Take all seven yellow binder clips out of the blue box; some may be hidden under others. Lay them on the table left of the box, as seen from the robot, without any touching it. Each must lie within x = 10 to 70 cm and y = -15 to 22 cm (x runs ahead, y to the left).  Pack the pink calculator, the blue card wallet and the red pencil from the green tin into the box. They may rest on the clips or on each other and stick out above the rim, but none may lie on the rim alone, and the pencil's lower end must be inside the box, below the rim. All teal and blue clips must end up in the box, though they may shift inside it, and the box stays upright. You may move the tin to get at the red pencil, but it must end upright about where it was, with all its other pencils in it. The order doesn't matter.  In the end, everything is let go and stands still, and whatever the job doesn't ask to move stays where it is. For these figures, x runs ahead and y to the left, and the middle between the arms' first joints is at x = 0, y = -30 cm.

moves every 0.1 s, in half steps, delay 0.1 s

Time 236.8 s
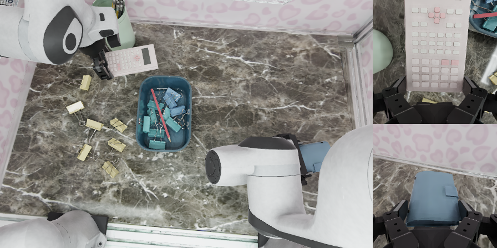C574 R582668274584553513517496402075e562524231 L439665345505600501524500403080e415529257

R502498502 L500498504
R502498502
L500498504
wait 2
R473494512498488502490
R444488523496478504490
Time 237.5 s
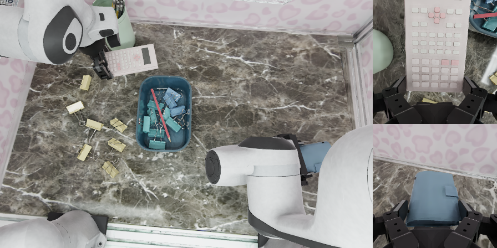C574 R582667274584553513518496402075e561524231 L439665345505600501524500403080e415529257

R440488524498478504490
R426484527498472504490
R418482530499468506490
R416484528497466506490
R411482532497464506490
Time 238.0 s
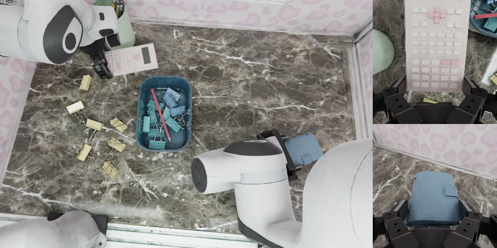C574 R571665279580555524533494406075e558524226 L439665346505600502524500403080e415529257

R409480532497464506490
R412482530497466506490
R410484530497466506490
R408484530497464506490
R412486528495466507490
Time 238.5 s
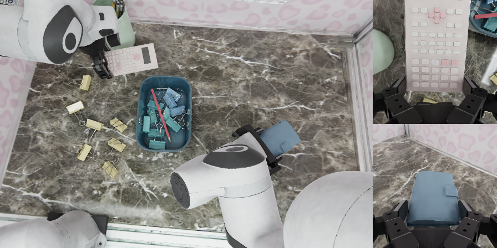C574 R555662285572557539553492415075e555523218 L439665346505600502524500403080e415529257

R408486528495464509490
R406488529497462508490
R410488526497464506490
R406490525499460506490
R402492525497458506490
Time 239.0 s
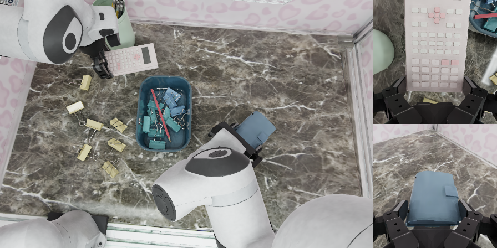C574 R538659289560562550569491428075e553523214 L439665346505600502524500403080e415529257

R412494524497460506490
R409496520497460506490
R405498521497458506490
R411500516499462506490
R407504513497460508490
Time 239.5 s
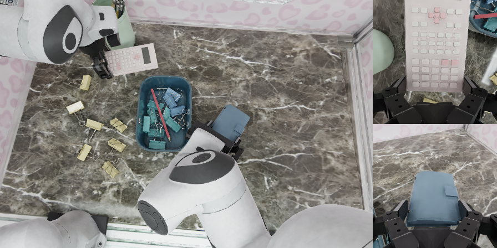C574 R523657292546565561584491446075e553523212 L439665346505600502524500403080e415529257

R400508509495460509490
R408514506493462509490
R402516505491462507490
R396522501489460509490
R402526501489464509490
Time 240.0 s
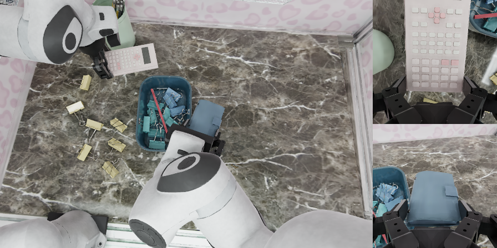C574 R507655294529565570594493467075e553523213 L439665346505600502524500403080e415529257

R398532499487464509490
R394534500485462509490
R405536499485466507490
R417550497485472507490
R432562498485478507490
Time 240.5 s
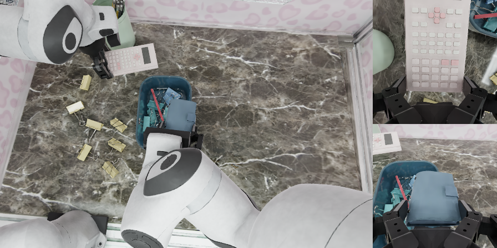C574 R492655295512567573599494489074e553524220 L439665346505600502524500403080e415529257

R449578497487486507490
R466584499489494507490
R476586498489498507490
R480574496491502509490
R480566498493502509490
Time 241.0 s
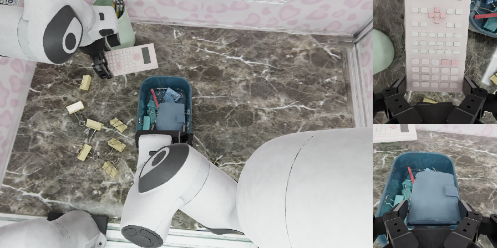C574 R486662295507570572600493498074e554527234 L439665346505600502524500403080e415529257

R482558498495502509490
R482554498495502509490
R484554497495502509490
R484554499497502508490
R484554499497502508490
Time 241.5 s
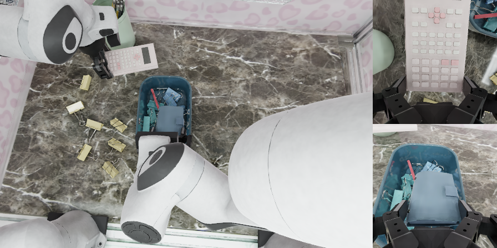C574 R485666295507570571600493497074e553530242 L439665346505600502524500403080e415529257

R484552497495502509490
R486548497495500511490
R486542497497500510490
R488538499497502508490
R488536497497502508490
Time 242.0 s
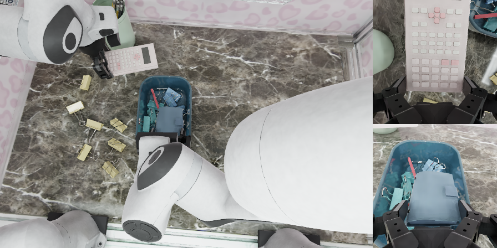C574 R485669295507571571600493498074e552532245 L439665346505600502524500403080e415529257

R488536497497502508490
R489534495497502506490
R493530493494502505490
R495522492
R496512496
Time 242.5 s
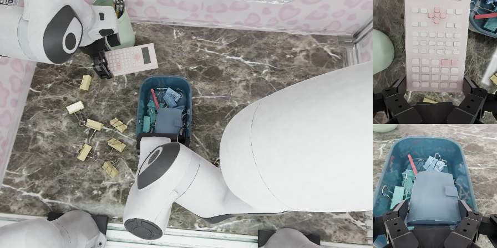C574 R484672295505571570600496496074e552534249 L439665346505600502524500403080e415529257

R498502498
hold
R502498496
R502498496
R502498496
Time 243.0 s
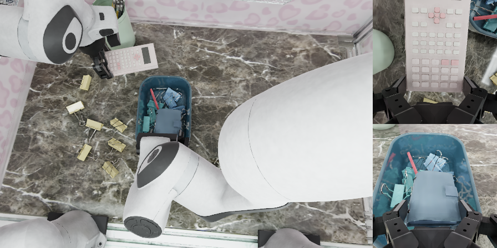C574 R483674295505572569600496496074e552535251 L439665346505600502524500403080e415529257

R502498496
hold
R502498496
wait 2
R502498498500498500514
R502498498500498500510
R502498498500498500510
R502496500500498500507
R505494506
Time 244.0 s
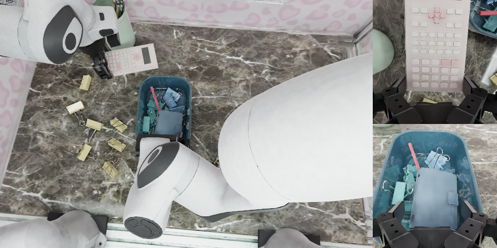C574 R483674294504573568600497497084e552535251 L439665346505600501524500403080e415529257

R505492508
R505492508
R505492508
R505492508
R505494506
R504494504
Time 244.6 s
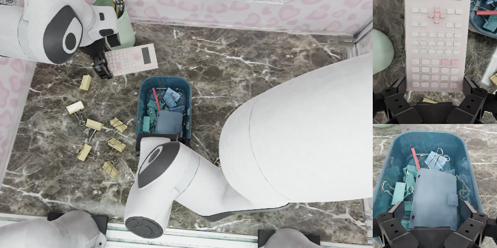C574 R483674294504573569600497497085e552535250 L439665346505600501524500403080e415529257

R501468492
R500442480
R500434474
R522422478496506498500
R545418484494510501500
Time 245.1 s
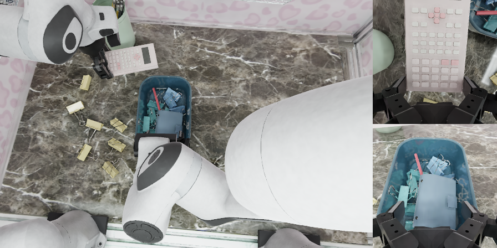C574 R482668293503572569600498498085e553531242 L439665346505600502524500403080e415529257

R555422491492512501500
R575436505492514501500 L511500489500490500490
R586452516492516503500 L520500478500482500490
R594466522488518505500 L529500467500476500490
R568478516490514505500 L523500468500482500490
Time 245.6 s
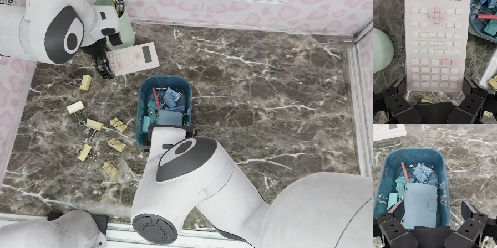C574 R493657293507577564600498492085e554523217 L440665345505600501529500404080e416529257

R564482518486514505500 L524498460502480502490
R564484516485516507500 L526494451502474502490
R572484522483518508500 L531490445504468502490
R554484515487514507500 L522486452506476501490
R556484515487514507500 L520482450506476503490
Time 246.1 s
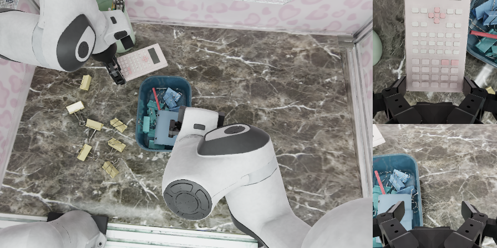C574 R509655298511582557598499482085e555522206 L447667340506600499544497410080e418528256

R557482513487514509500 L519480446506474503490
R570482516485514509500 L525480442506468503490
R549484512489510507500 L518482452506476503490
R553486511487512507500 L518484450508476503490
R557486513485514507500 L519484448508472503490
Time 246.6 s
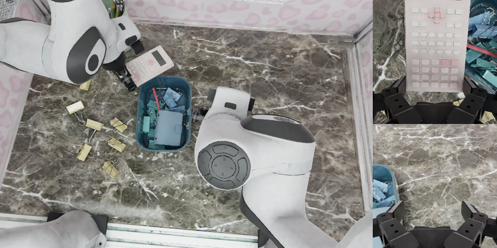C574 R522652302513586549596500474085e558522203 L453666334505600500558497419080e421527252

R570486516483516510500 L523484442506468503490
R553490511487512507500 L514484451506476503490
R557490511486512505500 L516484450506476503490
R561492510484514505500 L516484450508474503490
R574490513480516506500 L521486446508468503490
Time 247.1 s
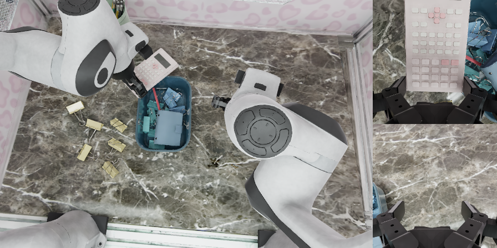C574 R534649306513590542594502466085e563521202 L459666328505600500571497430080e424525248

R557492509484512505500 L512486455508476503490
R559492511484512505500 L514486451508476503490
R561492512482514506500 L514486451508472503490
R572490516478516506500 L519486446508468503490
R576488521478516506500 L528486435508460503490
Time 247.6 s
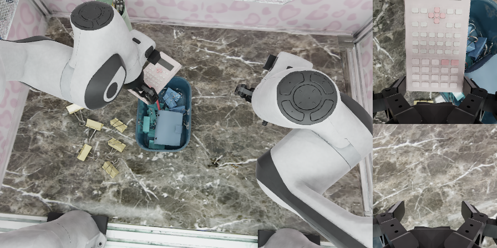C574 R548647309514593534591502458085e568521202 L465665321504600501582497443080e426524243

R575486525479516508500 L535484426508456503490
R546492516482510506500 L537484420509452505490
R519500508486506505500 L537484420509450505490
R496508500488502505500 L535484421509448505490
R486512497490500505500 L531486425509448505490
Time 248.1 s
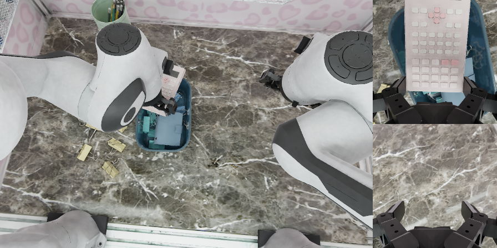C574 R561644313514595527587501451085e571521202 L477665309503600501595497470080e430523237

R488512497490500503500 L511488445509462505490
R490512497490500503500 L502494456509466505490
R492510501492500503500 L498500460507466505490
R496508504494500503500 L493514468506474503490
R499508506 L490524475506484503490
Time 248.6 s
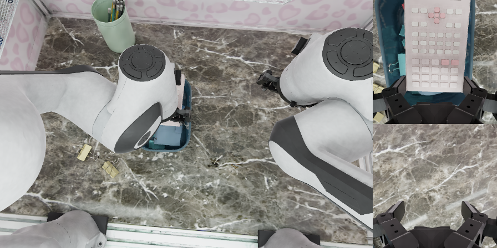C574 R559644312513596524587500451085e571521202 L485664300502600502600498495080e432522232

R501508506 L484532483508494503490
R499508506 L479528492506498503490
R498506504 L481530494
L484530495
L488532497
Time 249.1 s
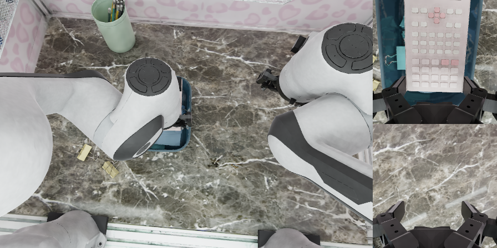C574 R559646313513597522587500451085e571521204 L485667298500600504600500500080e433523233

L489532495
L489534495
L491530495
L491524495
L490516497
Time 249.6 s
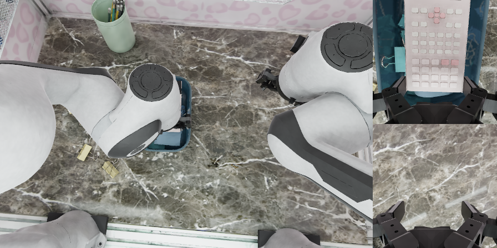C574 R559646313513597522587499451085e571521205 L484671297499600504600501501080e432524239

L490510499
L490508501
L490506501
L490508499
L489508495
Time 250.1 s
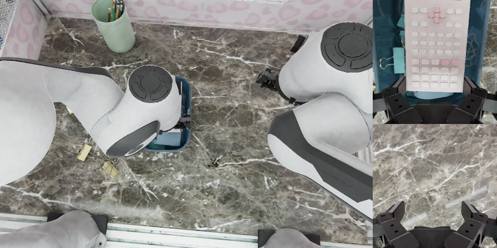C574 R559646313513597522587500451085e571521205 L484672298500600505600500500080e431524241

L493506495
L495502494
R500498496 L498502496
R500498496 L498502496
R500498496 L498502496
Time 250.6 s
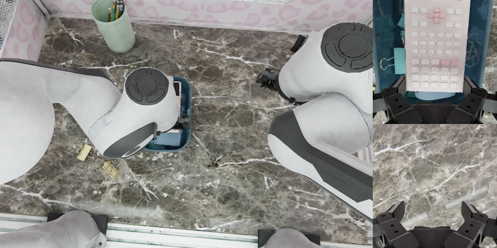C574 R559646313513597522587500451085e571521205 L483673298500600505600500500080e431524241

R500498496 L498502496
R500498496 L498500496
R500498496 L498500496
R500498496 L498500496
L498500496
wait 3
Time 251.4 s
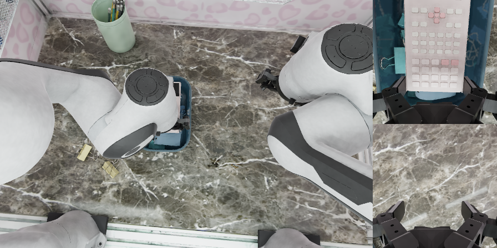C574 R559645313513597523587500451085e571521204 L483673297500600505600500500080e431524241

hold
hold
hold
L500500500500500500514
L500498500500500500505
L500498500500500500505
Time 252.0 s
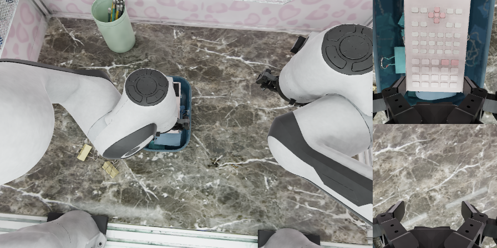C574 R559645313513597523587500451085e571521204 L483673297500600505600500500081e431524241

hold
L504496504
L505494506
L505494508
L505494508
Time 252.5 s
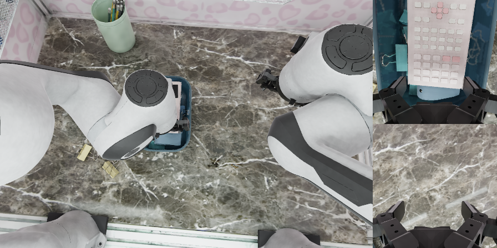C574 R559645313513597523587500451085e571521204 L482673296499600504600501501085e431524241

L505494508
L505494508
L503494508
L503470508
L501446506
L495416511
L485394513505502508500
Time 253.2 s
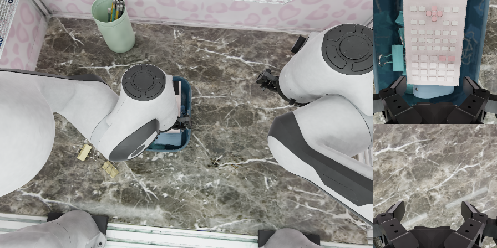C574 R559645313513597523587500451085e571521204 L484670297503600503600497501085e432523236

L484372518507502507500
L482358522507502507500
L482354524505502506500
L482354524
L484376520
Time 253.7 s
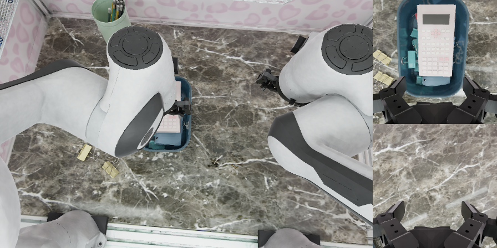C574 R559645313513597523587500451085e571521204 L483647301500600506600500499085e433523211

L485398515
L489440507
L490472501
L492494497
L491504495
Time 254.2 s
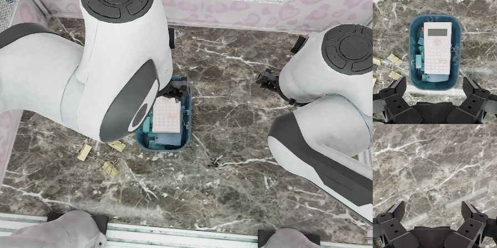C574 R559645313513597523587500451085e571521204 L482631304499600508600501499085e432524201

L493504495
L493504495
L494502497
L496502498
hold
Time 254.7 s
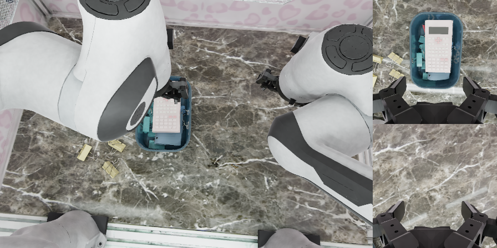C574 R559645313513597523587500451085e571521204 L481631303499600506600501499085e431524201

L500504500
L500504502
L500504502
L500504502
L500504502
L500504502
L500504502
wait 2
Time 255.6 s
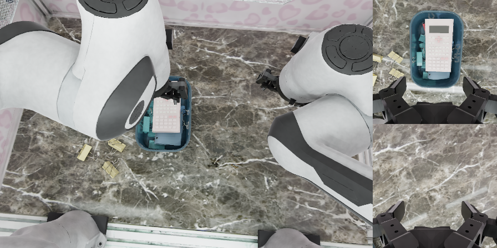C574 R559645313513597523587500451085e571521204 L481631303499600505600501499085e431524201

hold
L500498504
L500498504
L500498504
L500498504
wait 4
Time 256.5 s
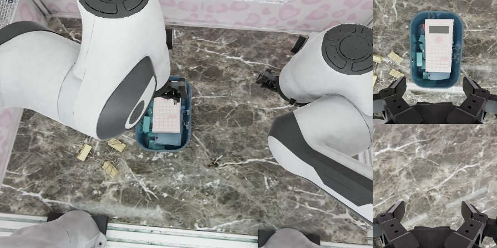C574 R559645313513597523587500451085e571521204 L481632303499600505600501499085e431524201

hold
hold
hold
hold
hold
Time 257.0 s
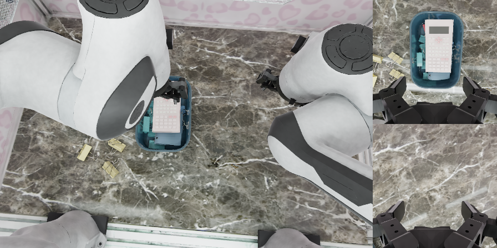C574 R559645313513597523587500451085e571521204 L481632304499600505600501499085e431524201

done
